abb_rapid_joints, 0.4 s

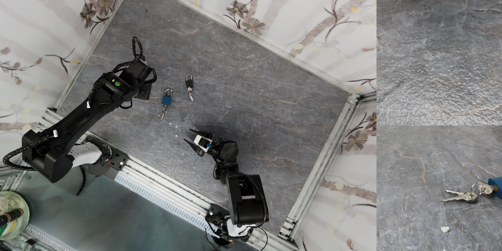R joints 33 123 32 76 -56 -11, 241 21 52, -1 99 -16, 100 0 -2, 44. L joints -8 88 64 -53 -6 -25, 313 281 108, 23 9 -97, 28 -96 -2, 59. Camera 234 31 920, 5 2 -100, 48 -87 1
T_ROB_R: MoveAbsJ [32.8,123.0,31.9,76.0,-56.1,-11.5], vmax, fine, tool0;
T_ROB_R: g_MoveTo 43.7;
T_ROB_L: MoveAbsJ [-7.8,88.2,63.9,-53.1,-6.0,-25.0], vmax, fine, tool0;
T_ROB_L: g_MoveTo 59.0;

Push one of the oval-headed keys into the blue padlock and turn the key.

T_ROB_R: g_MoveTo 44.5;
T_ROB_L: MoveAbsJ [-4.4,86.7,63.7,-53.3,-4.6,-21.0], vmax, fine, tool0;
T_ROB_L: g_MoveTo 58.9;
